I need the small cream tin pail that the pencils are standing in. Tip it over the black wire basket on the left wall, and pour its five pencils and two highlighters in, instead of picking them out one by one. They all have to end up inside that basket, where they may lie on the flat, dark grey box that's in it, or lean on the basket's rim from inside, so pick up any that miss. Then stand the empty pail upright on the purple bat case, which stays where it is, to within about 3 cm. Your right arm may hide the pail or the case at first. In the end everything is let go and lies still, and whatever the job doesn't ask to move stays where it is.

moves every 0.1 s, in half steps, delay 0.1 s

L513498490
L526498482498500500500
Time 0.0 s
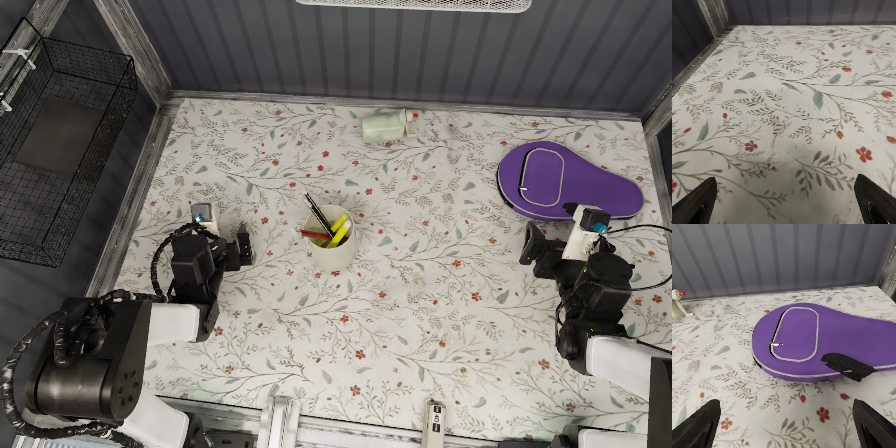C563 R583692339508534594599510488094 L422705351493546589600506505094

L556496454494502501500
L584486434494504501500
L598484409496504499500
L597492398496500499500
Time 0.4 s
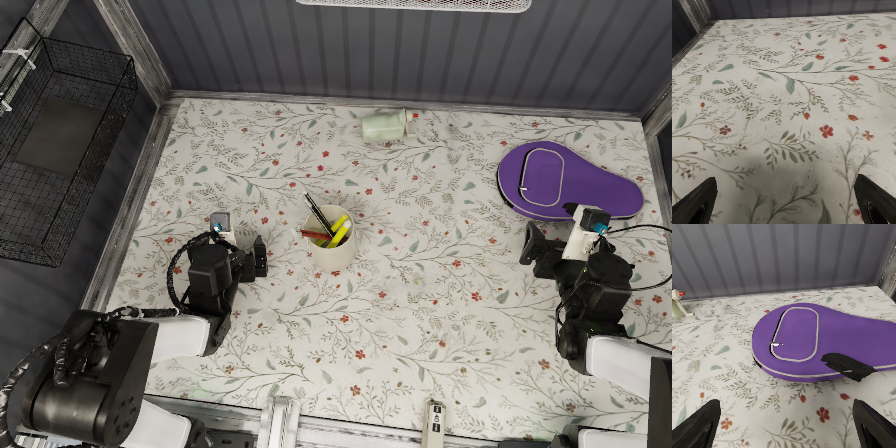C563 R583692339508534594599510488095 L433704344497548588600507499094

L590508390498500498500
L585514389501498496500
L590508409511502492500
L601494429519506489500
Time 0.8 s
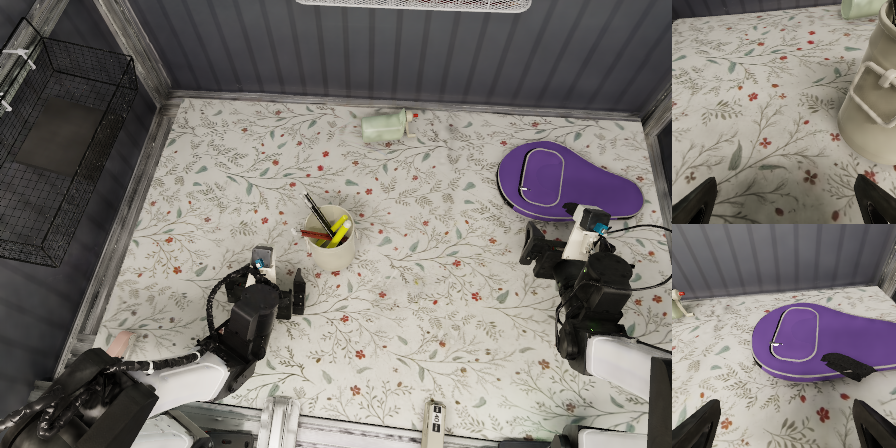C563 R583692339508534594599510488095 L454705326507549587599507488094

L595482460524504486500
L590474477528502484500
L566466495525496480500
L553458505523494479500
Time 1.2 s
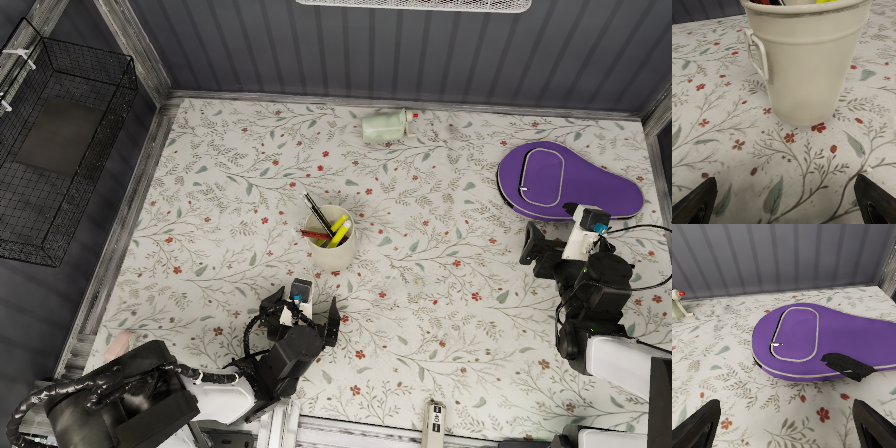C563 R583692339508534594599510488095 L470708316517543589597508478094

L528458510518492481500
L514468510512492486500
L505478509509492491500
L505484507505494493500
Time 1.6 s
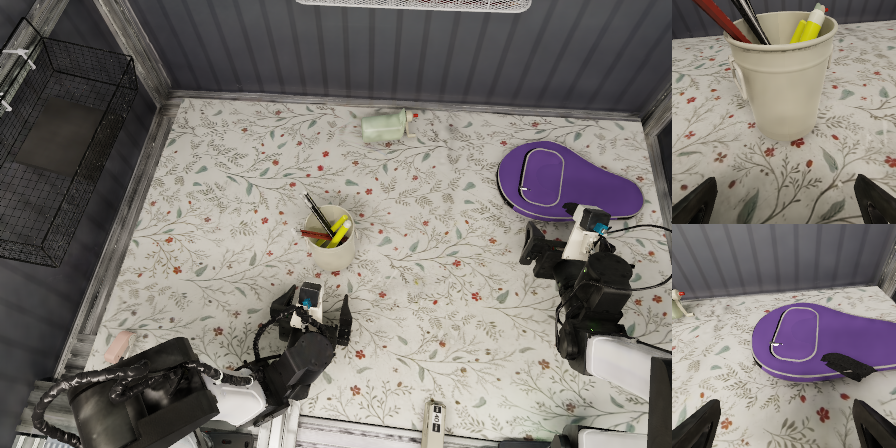C563 R583692339508534594599510488095 L474704316518536591598504479094

L507486507505496493500
L509488505503498494500
L506490503503498495500
L504494501
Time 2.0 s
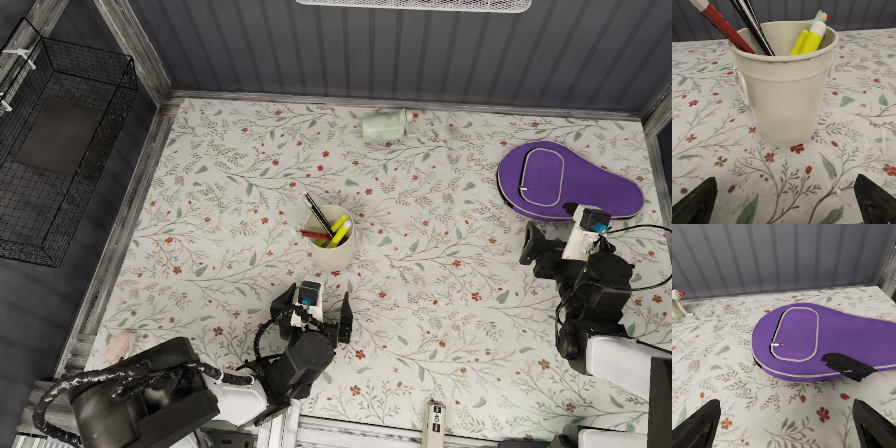C563 R583692339508534594599510488095 L475703317517534592598503481094

hold
hold
hold
hold
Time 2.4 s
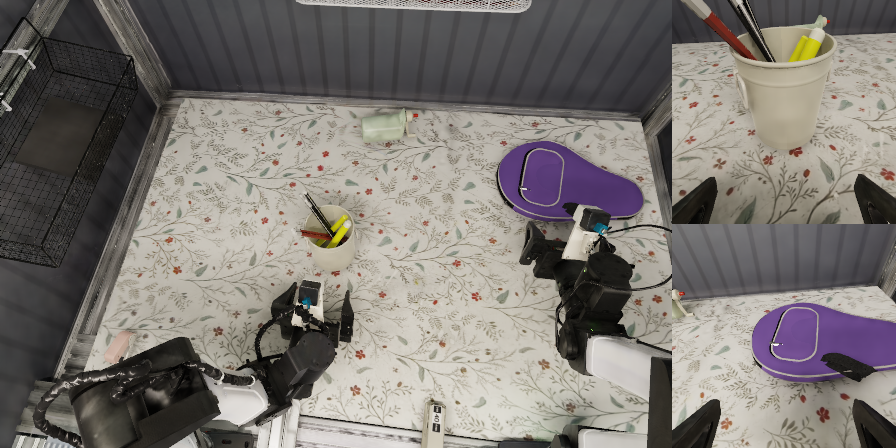C563 R583692339508534594599510488095 L475702317517534593598502481094

L510494515505500495500
L520488527511500490500
L524498553515496492500
L524504571518492496500
L517508580516490498500
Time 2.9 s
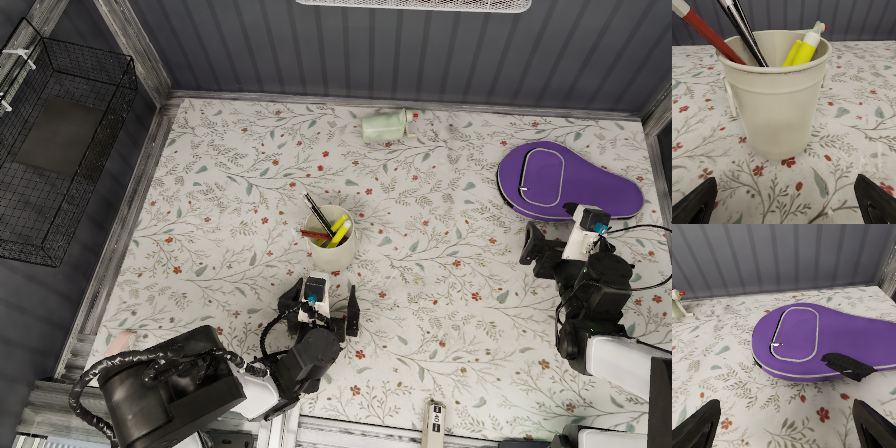C563 R583692339508534594599510488095 L478704321516530594599500483094

L513502577514492500500
L508494568512494500500
L505496562510496503500
L504502556507496505500
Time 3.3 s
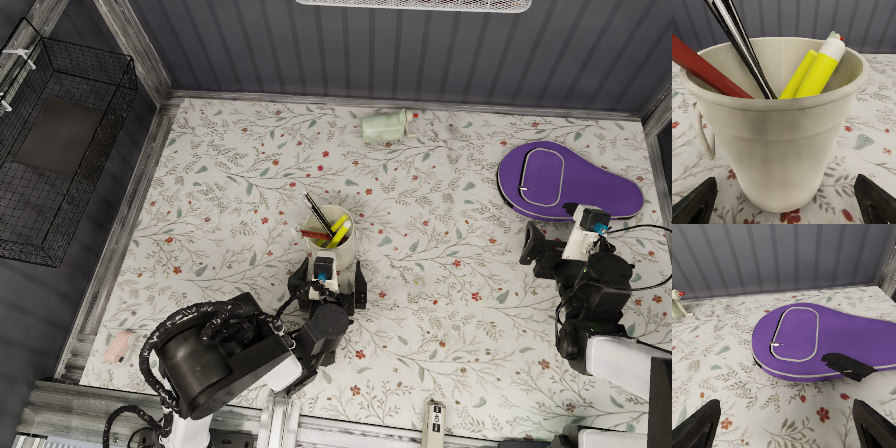C563 R583692339508534594599510488095 L480706333509524597600500490094

L503506552505498505500
L503506548503498506500
L500508544501498506500
L498506531
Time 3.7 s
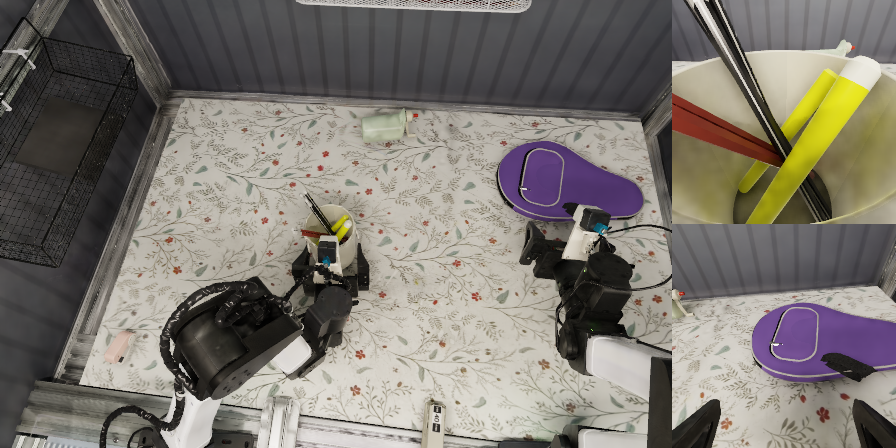C563 R583692339508534594599510488094 L481706342505520598600500495094

L497504519499500504500
L495506507497502505500
L497508505497504506500
L496510503497504506500
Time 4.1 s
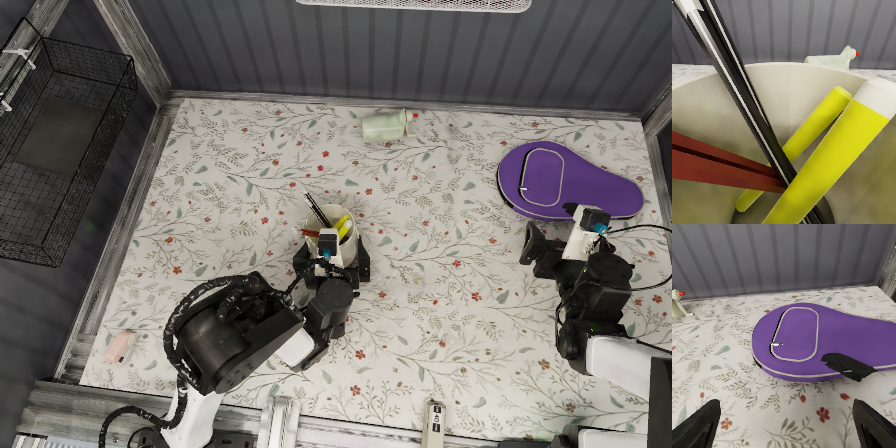C563 R583692339508534594599510488095 L481705344504519598600499497094

L496510503497504506500
L496510503497504505500
L496510503497504505500
L496510503497502505500
L498508500497502505500
L498508498
L498508498
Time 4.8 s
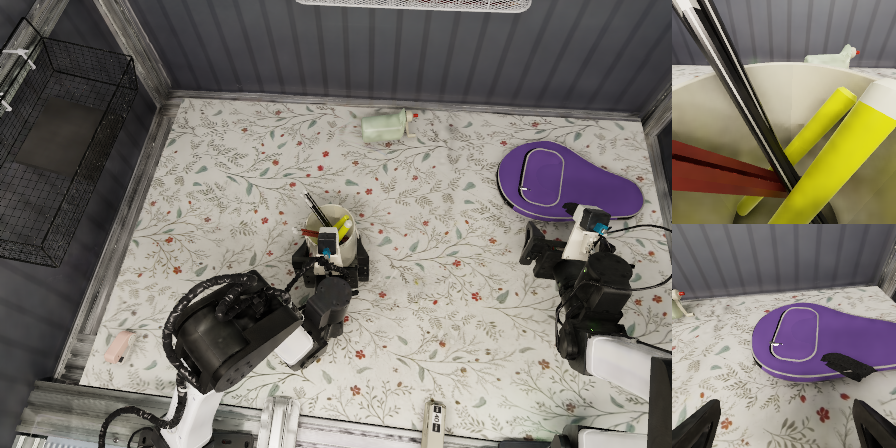C563 R583692339508534594599510488095 L480705345504519598600500496094

L498506498
L498506498
L498504498
hold
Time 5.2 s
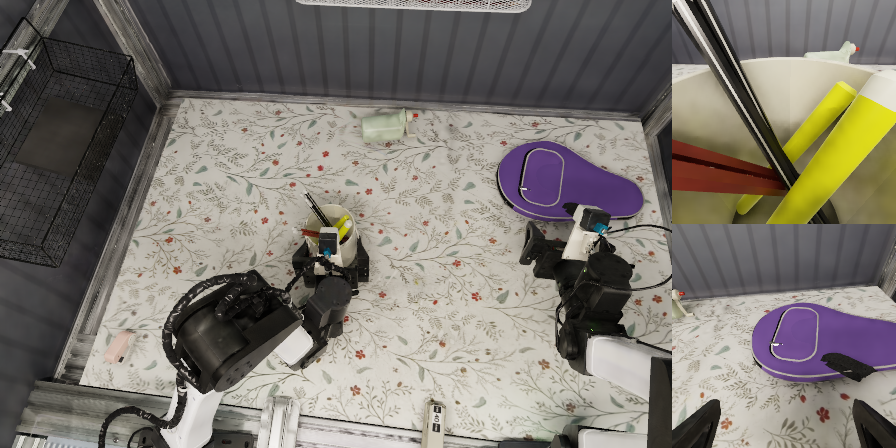C563 R583692339508534594599510488095 L480706345505520598600501495094

hold
hold
L498500498500500500481
L500500498500500500481
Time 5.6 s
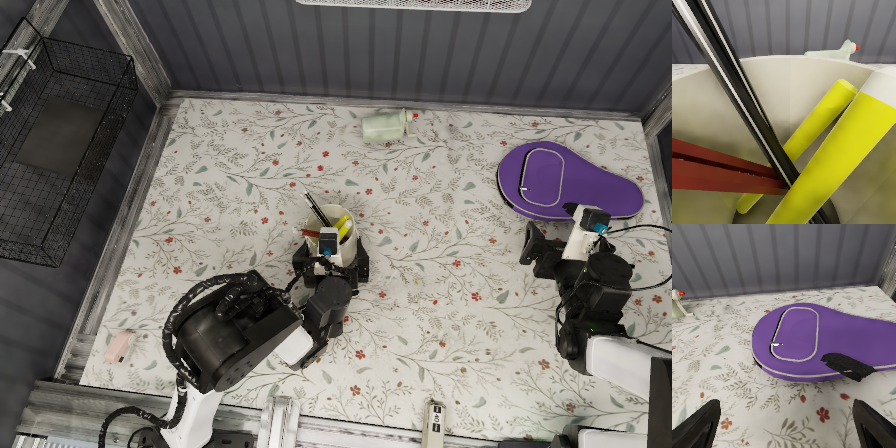C563 R583692339508534594599510488095 L480706345505520598600501495091

L500500498500500500488
L500500498500500500488
L500500500500500500488
L497482506502498498490
L496464515503494495490
L484428527503488494490
L471394538505480493490
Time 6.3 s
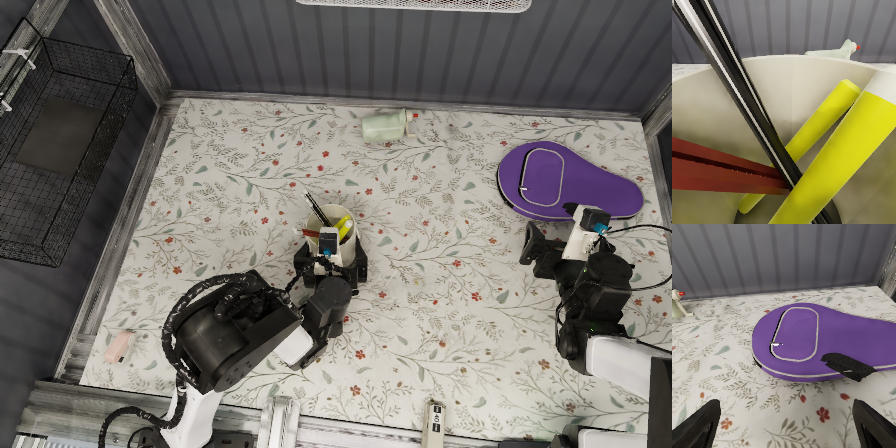C563 R583692339508534594599510488095 L480706345504521598600502495088

L455354555505472489490
L446326562508466485490
L436328560502464484490
L424346549496462486490
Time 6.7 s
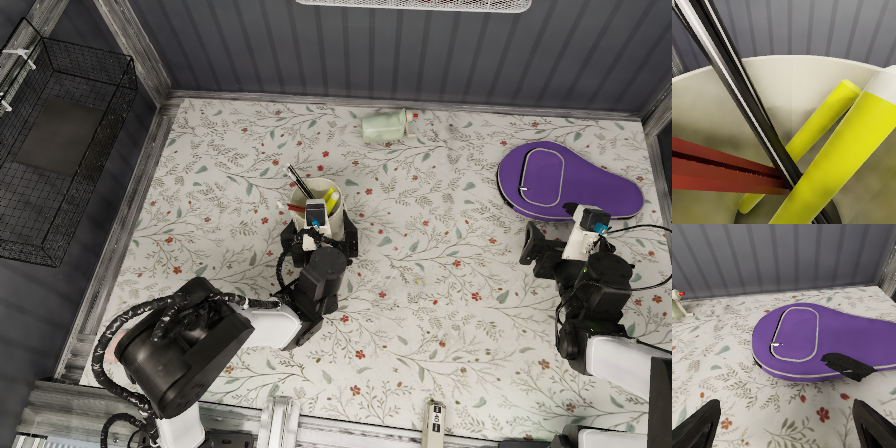C563 R583692339508534594599510488095 L474689352494522597600501506088

L416372538486464490490
L411384531483466492490
L406384523482466490490
L402378518484464486490
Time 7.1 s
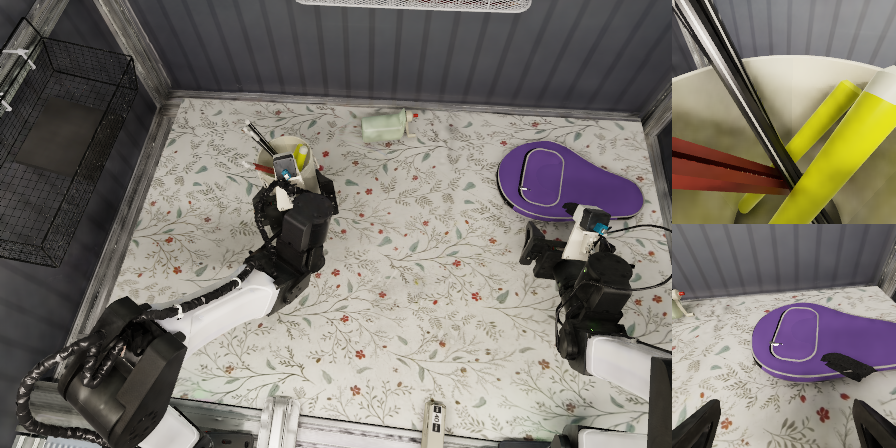C563 R583692339508534594599510488095 L460670361476531592597499525088

L395376513483462482490
L390378509485460478490
L383368502494458469490
L378360497501454462490
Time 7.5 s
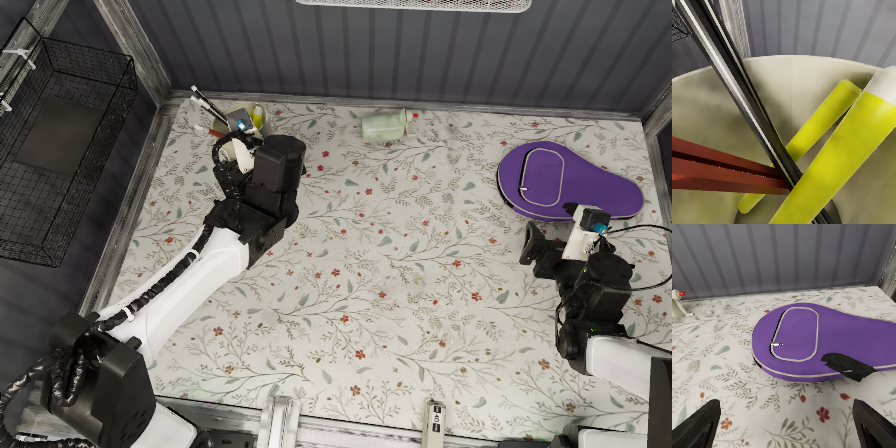C563 R583692339508534594599510488095 L446656366464540584591495542088

L378354495517450451490
L380352495529446445490
L381364499541444446490
L381370503549442449490
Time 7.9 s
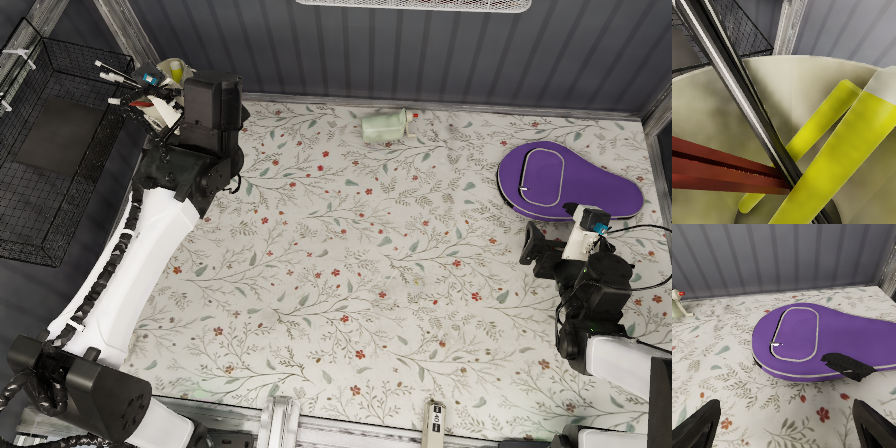C563 R583692339508534594599510488095 L426633368452543577573471562088

L374376508561440457490
L364374513570436466490
L349390517570428480490
L337404519571424490490
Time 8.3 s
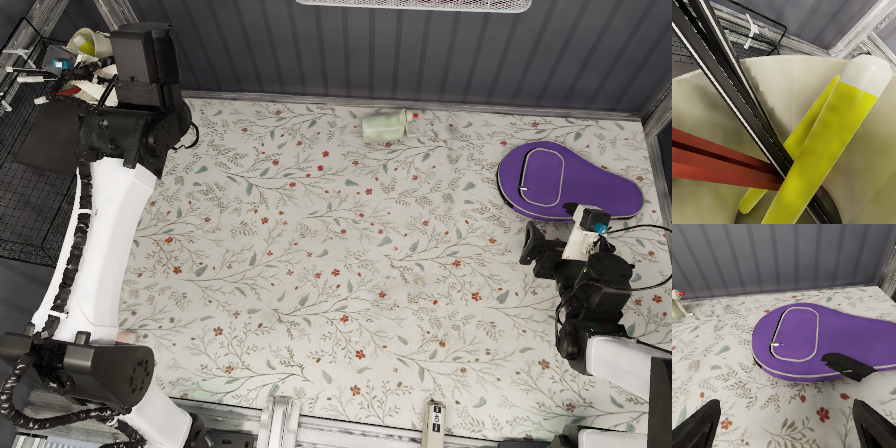C563 R583692339508534594599510488095 L403617373436535569541440569088

L351424515564428497490
L370436506559436502490
L412434494549454503490
L445430482541468504490
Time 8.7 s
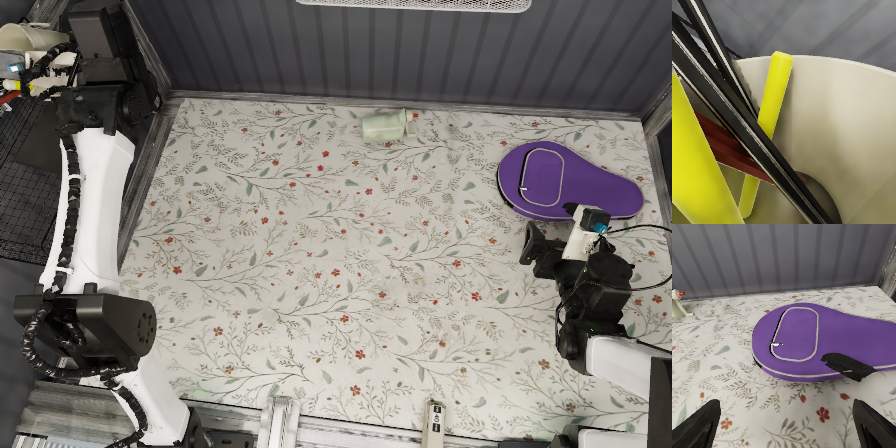C563 R583692339508534594599510488095 L381617379417524551520428566088

L472426474533480505490
L484428474529486504490
L491434477525488505490
L491440477523490503490
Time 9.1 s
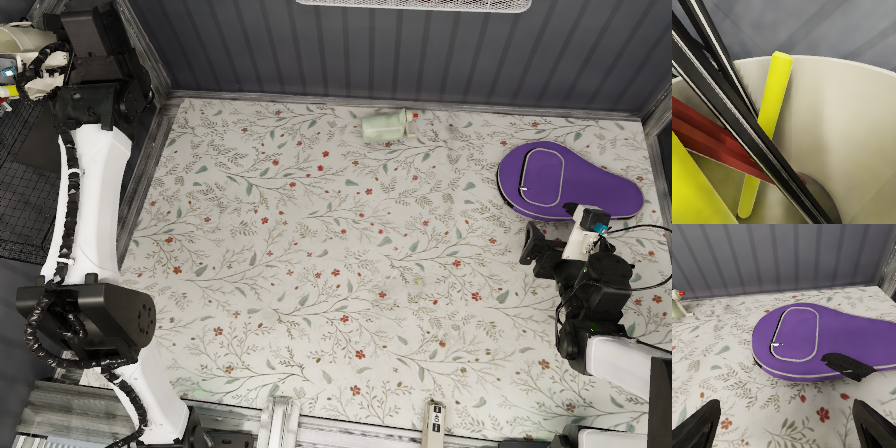C563 R583692339508534594599510488095 L379615378415520548518425564088

L493440477523492503490
L493442479521492503490
L493446479518494501490
L495454480514494502490
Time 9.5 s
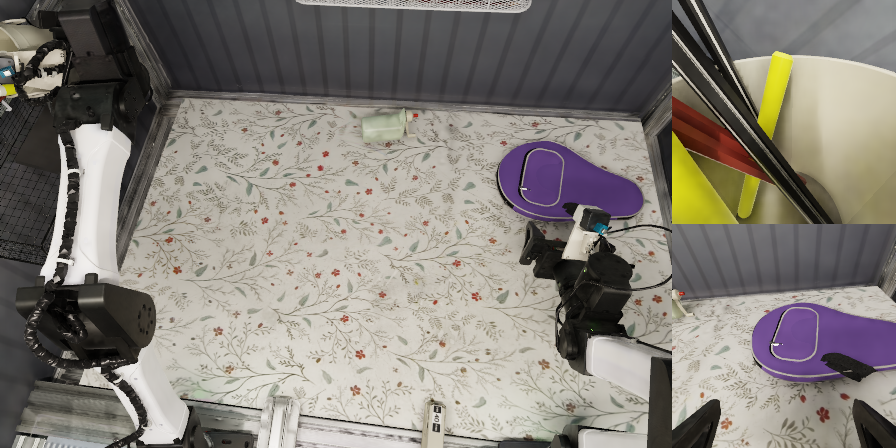C563 R583692339508534594599510488095 L379613378414518547517422561088

L498472484510496501490
L499486490
L501494494
L501496494
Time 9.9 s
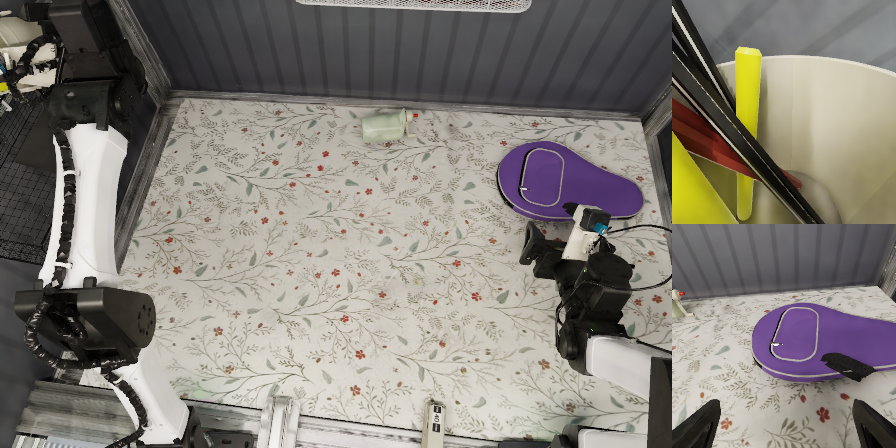C563 R583692339508534594599510488095 L378608376412514546516419557088

L501498496
hold
L500508502
L501512506
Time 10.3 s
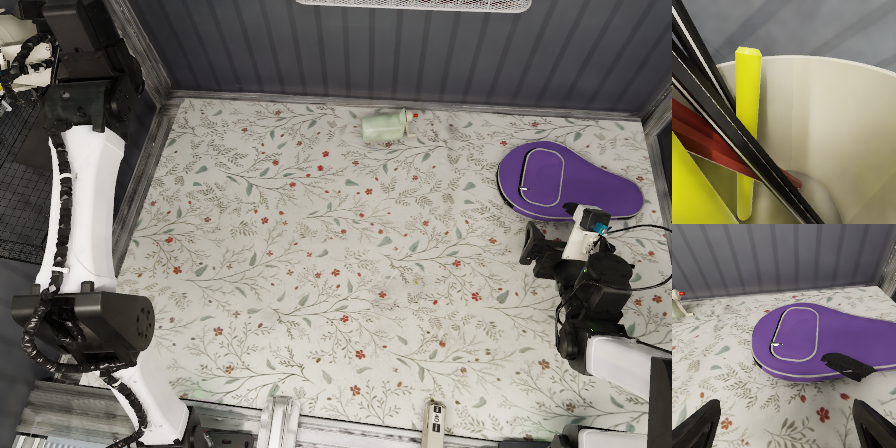C563 R583692339508534594599510488095 L378606375412513546516418555088

L501514506
L501512506
L501510506
L501506504
L501506504
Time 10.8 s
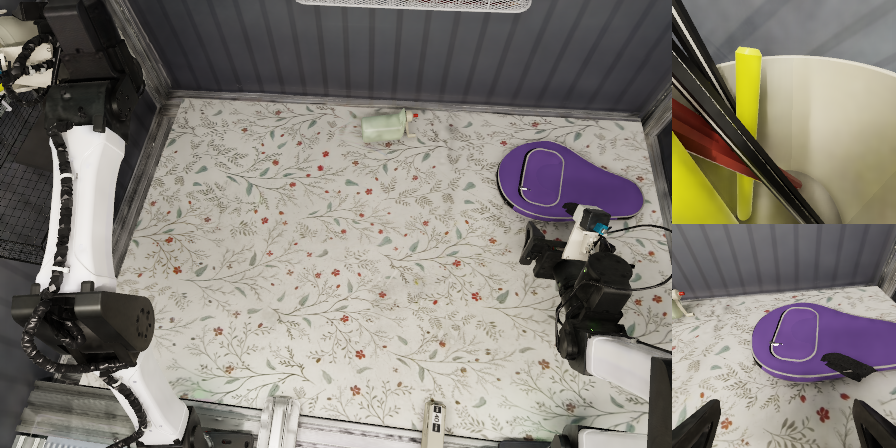C563 R583692339508534594599510488094 L378607375412514546516419556088

L501506504
L501506504
L501506504
L501506504
L501508506508502497490
L501510508517502494490
L502510514538500485490
L502494512562500479490
L503478510579498475490
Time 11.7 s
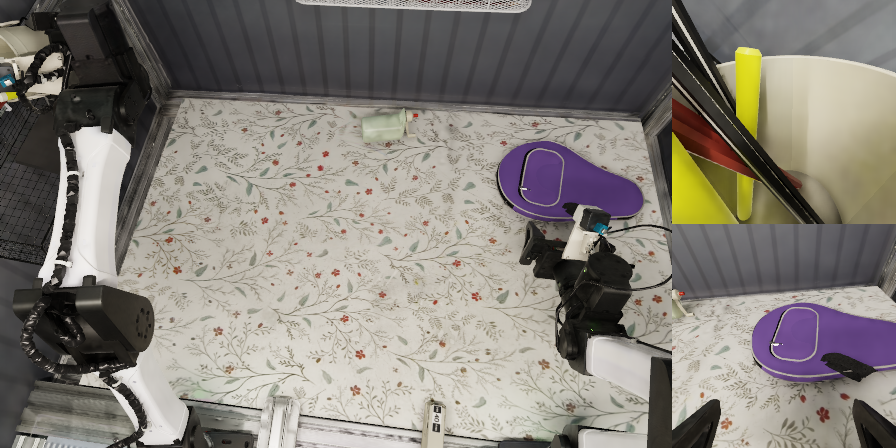C563 R583692339508534594599510488095 L378613378413516547513416552088

L503474510585498472490
L503462508583498474490
L503456506580500477490
L502454498570500484490
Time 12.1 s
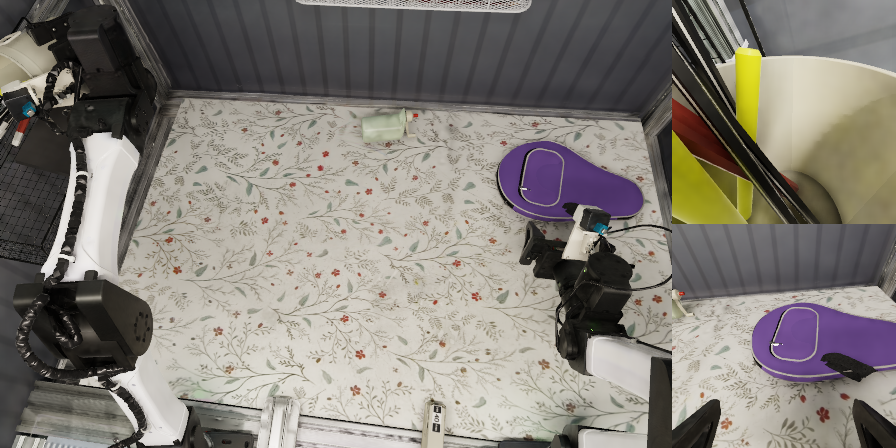C563 R583692339508534594599510488094 L378616381414512550501403524088

L501452494563500491490
L501452490556500496490
L501450490552500497490
L502446488550500499490
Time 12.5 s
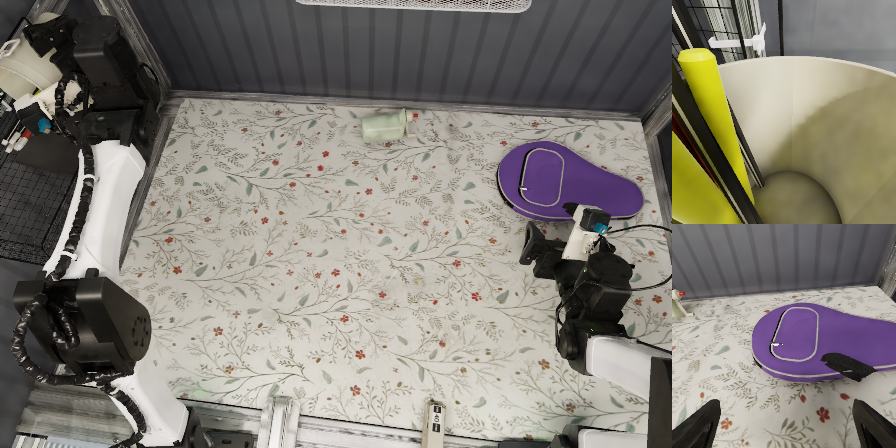C563 R583692339508534594599510488094 L378616382414505551496400502088

L502444486550498499490
L502444484548498499490
L502444484546498500490
L502446484546498498490
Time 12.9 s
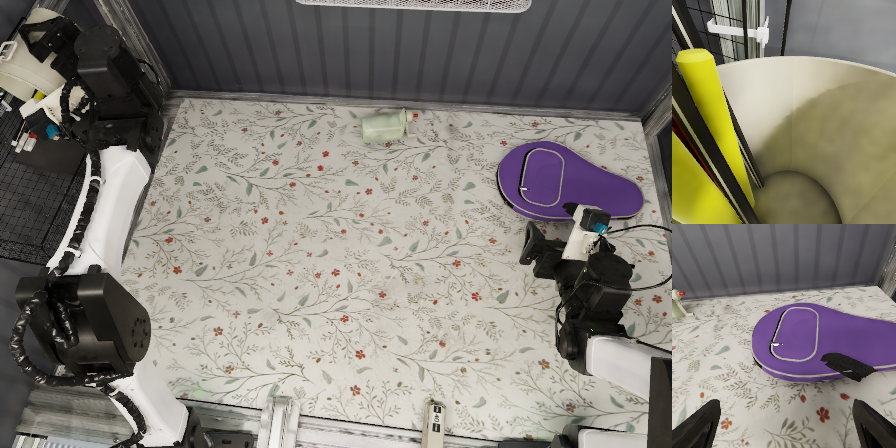C563 R583692339508534594599510488094 L378614382414496551495401485088

L502450486544496498490
L503456490542496498490
L505464493540496500490
L506474501538496501490
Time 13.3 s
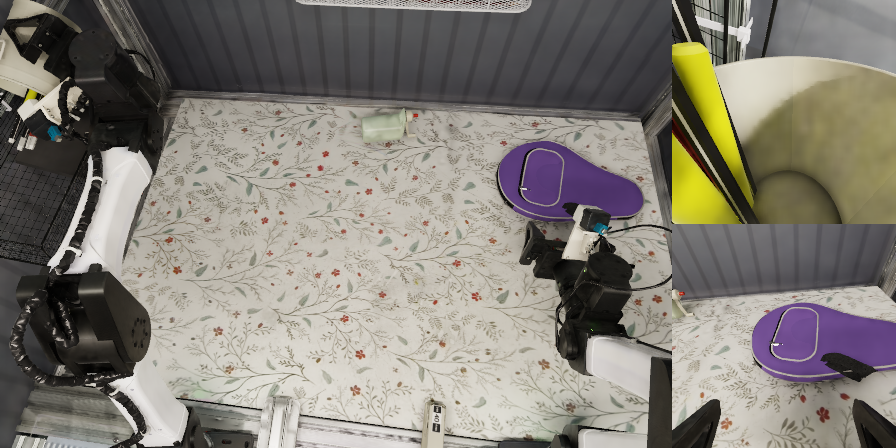C563 R583692339508534594599510488094 L378608380413488547495405468088

L507484507534498499490
L506492515530498500490
L509490519530496500490
L510472525536496499490
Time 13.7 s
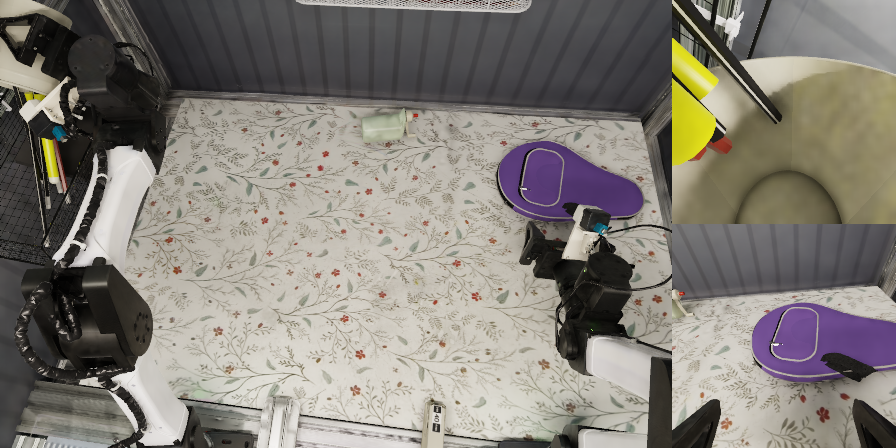C563 R583692339508534594599510488094 L377605379411481542496412453088

L510458529538494501490
L515454534538494501490
L517456536535494501490
L519474534524496501490
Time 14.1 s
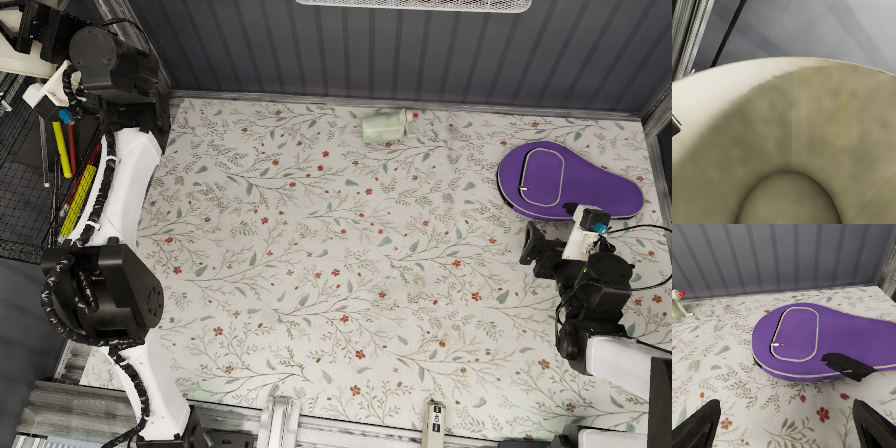C563 R583692339508534594599510488094 L376598383409474533498424435088

L518490530512498500490
L517506524
L515510520
L517516520494504503490
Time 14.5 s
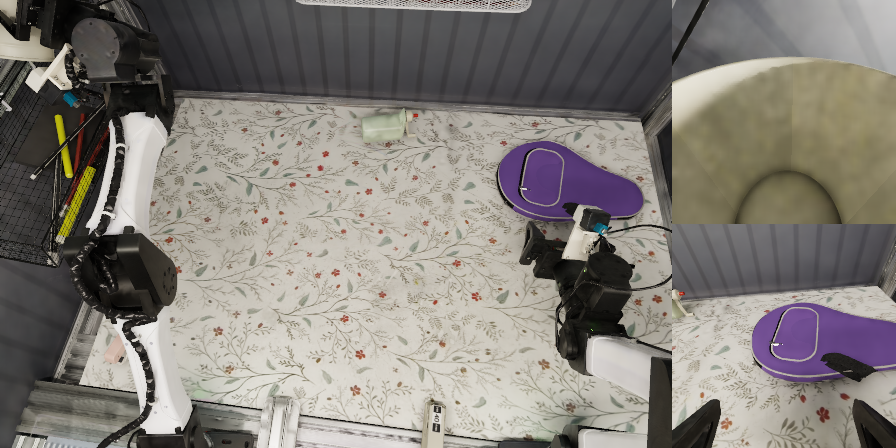C563 R583692339508534594599510488094 L377593384408471527500432427088

L517516522494504503490
L517516522494504503490
L517516524494504503490
L515516522494504503490
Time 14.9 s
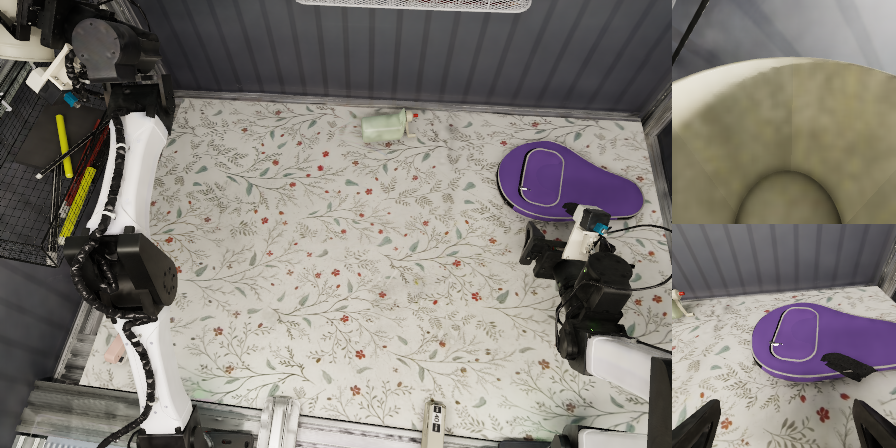C563 R583692339508534594599510488094 L377593384408471527500432427088

L510512517496504503490
L503504508
L500496502
L500496502
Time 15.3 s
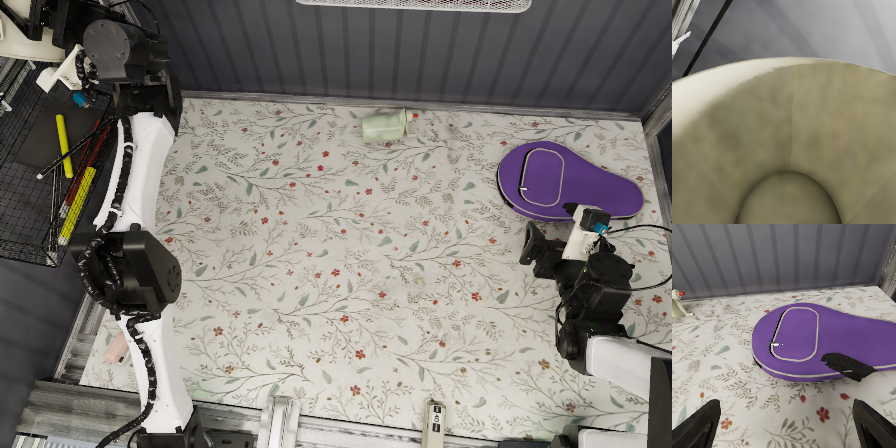C563 R583692339508534594599510488094 L379596387409472529499430429088

L500496502
L500496502
hold
hold
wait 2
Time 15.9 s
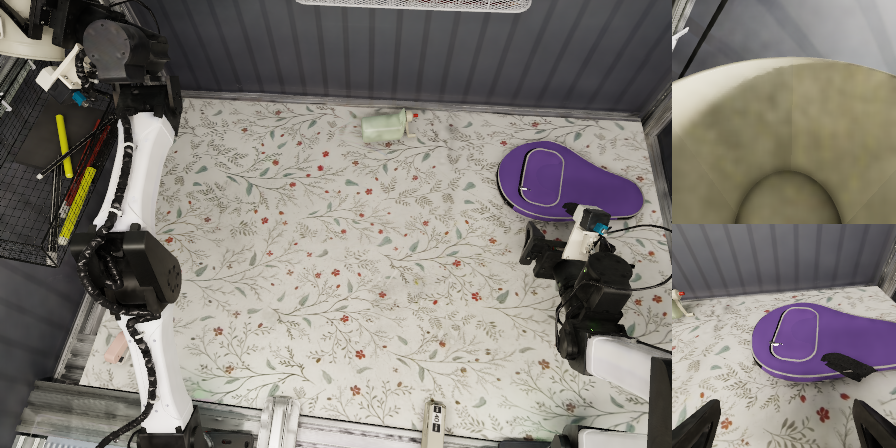C563 R583692339508534594599510488094 L379595387409471530499430429088

hold
L516492498495502505490
L532486498487506510490
L578496507469514523490
L619500514454522535490
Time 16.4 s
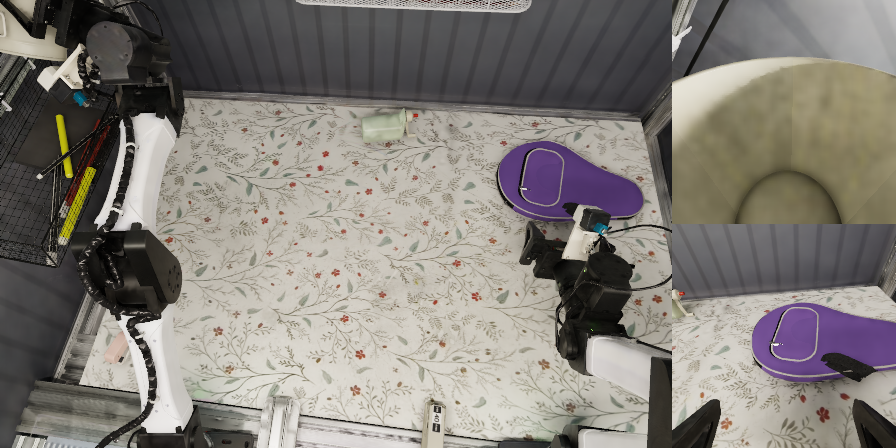C563 R583692339508534594599510488094 L381598389410470533500426433088

L654496507448530548490
L669490498448534558490
L666498489451534566490
L660510486451534571490
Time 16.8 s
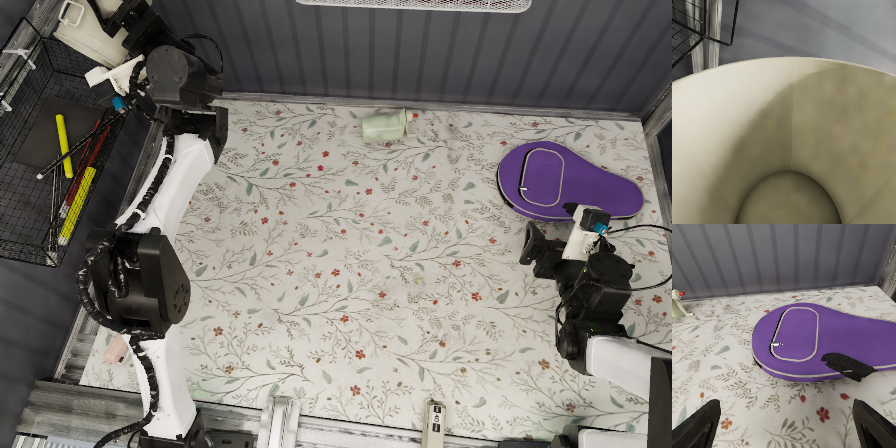C563 R583692339508534594599510488094 L406607395426467559509409461088

R499496504 L655526482454534575490
R497490508498498500500 L655534480458534577490
R495476519492496501493 L654542474461536580490
R490458530490492501493 L653548470465538580490
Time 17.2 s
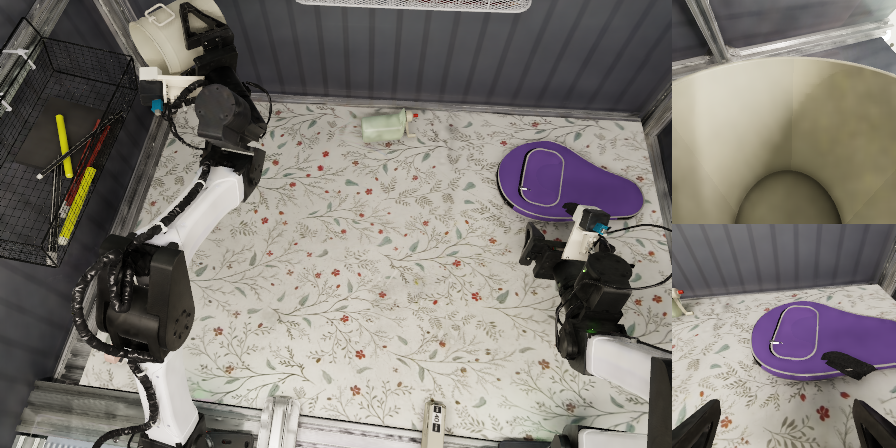C563 R583692339508536593599510488093 L432620396454467583538409485088

R487440536488490502489 L651556467469540581490
R480444531482488503492 L649560465473542581490
R475456522474486502489 L647580465473544583490
R470462516468484502492 L645598467473546583490
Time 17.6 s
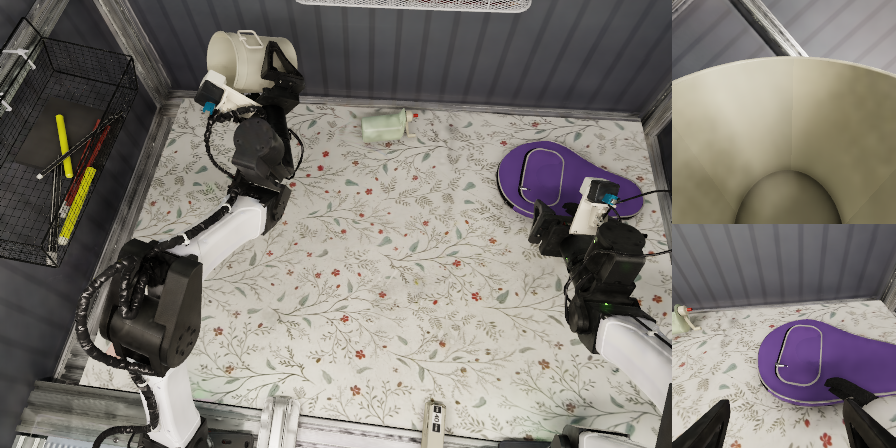C563 R583681346506537593599510490079 L457637394489477597569428491088

R465462511466482503489 L642600464477548582490
R461460508464480503493 L640598460481550579490
R458460500462480501489 L638596458489552576490
R453460497462480501492 L638600458492552574490
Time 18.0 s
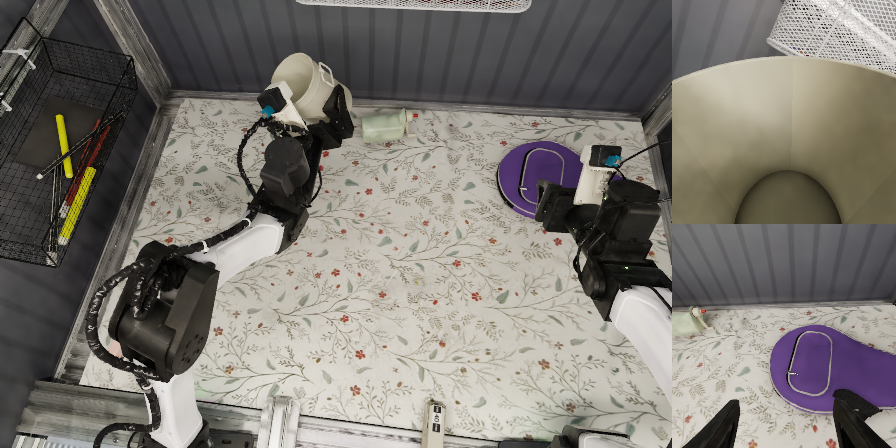C563 R580671351499547588599511495066 L480652388523492597587457476088

R447468495458478502489 L635616455492554572490
R441482494454478500493 L634626449494556570490
R432498491447476499489 L635616443498558559490
R424506489445476498493 L635602441503560548490
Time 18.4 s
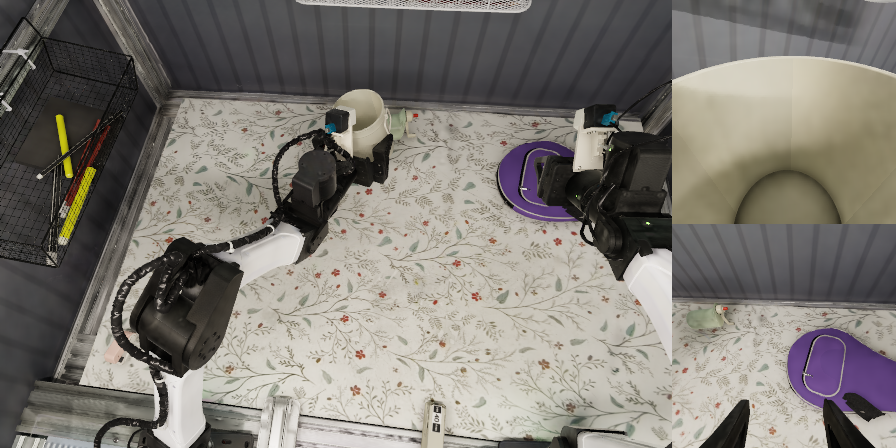C563 R572659354491560579599511503050 L504675379554516583584488447088

R417516485443474494489 L638580434506562531490
R413524484442474492493 L640566430509562519490
R422536479444476490500 L631544429509558509490
R434544475448480487500 L623524430510552501490
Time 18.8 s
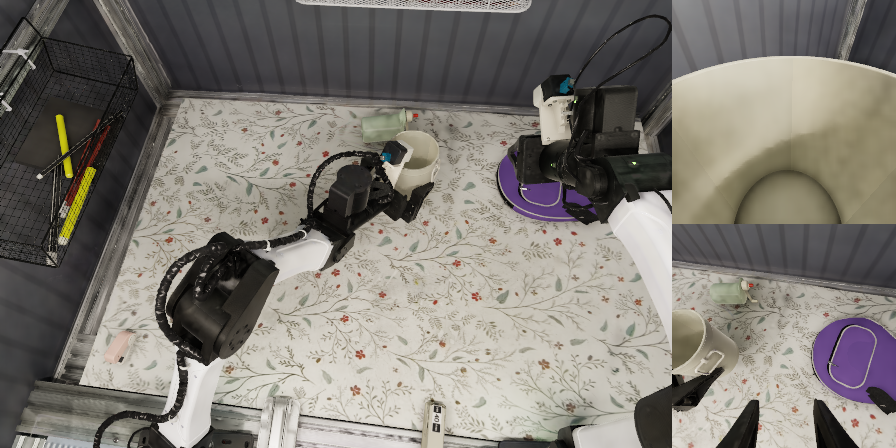C563 R559657357483574565599511513040 L523689369573526563566497425088

R456544472458484488500 L597500442510540497490
R472536472468488488500 L576484455509530493490
R488526475479494491500 L547470473511518492490
R496514482487496494500 L525464490511508492490
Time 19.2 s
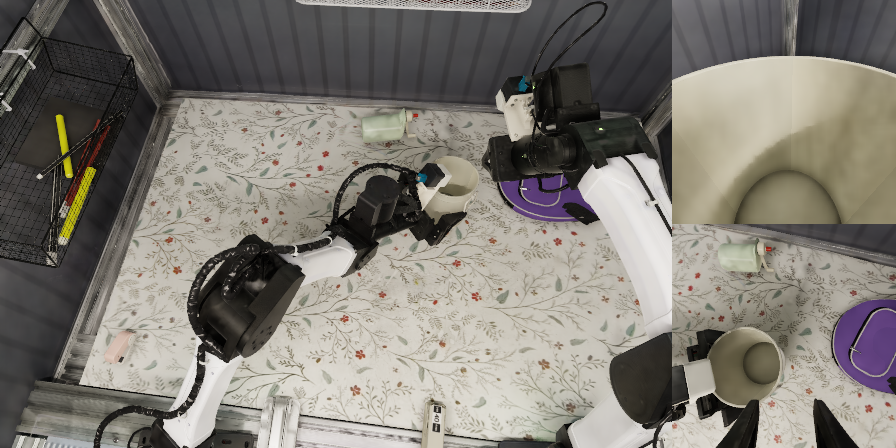C563 R552661356481585549598510519040 L539693358586526544546497411088

R498508488491496495500 L510470501509500493490
R497506492493496495500 L507474507509498495490
R497504494495496497500 L505474509509496495490
R497504496495498497500 L505474509509496495490
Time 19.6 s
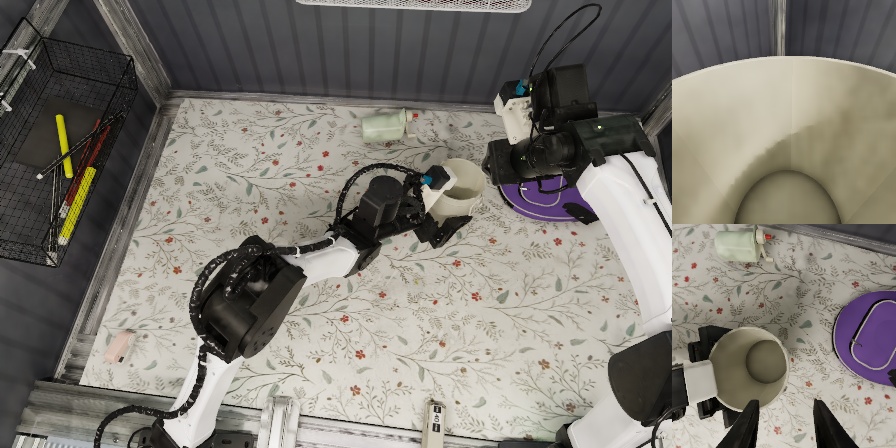C563 R552662354482587547598510519040 L541693356588525540542497409088

R495506497 L503474510509494495490
R496504499 L504474512509494495490
L503474510507494495490
L503474510507494495490
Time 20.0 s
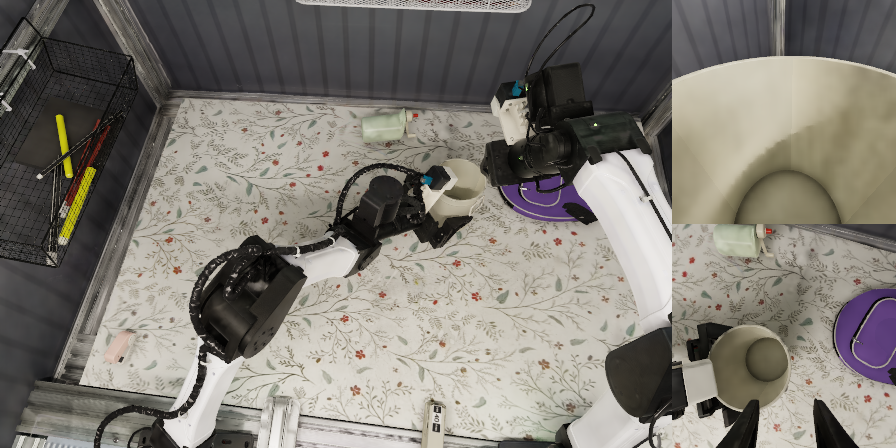C563 R551662354483588545598509520040 L541692356588525540542498409088

L501480508505496495490
L501486506503496495490
L501490504
L498494502
